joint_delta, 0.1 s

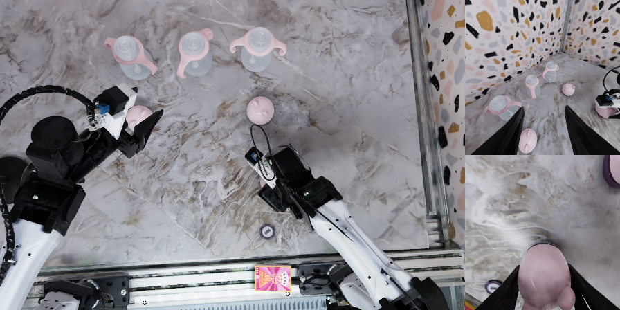R joints 28 86 46 -38 -5 -16, 240 -163 40, 15 17 -97, 71 -71 -1, 66. L joints -20 81 62 -4 23 10, 393 98 267, 66 -65 -38, -70 -71 1, 58. Camera 221 -45 943, 10 -2 -99, -6 -100 1

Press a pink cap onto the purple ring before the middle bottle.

R500466551428501499489 L510467465475503503500
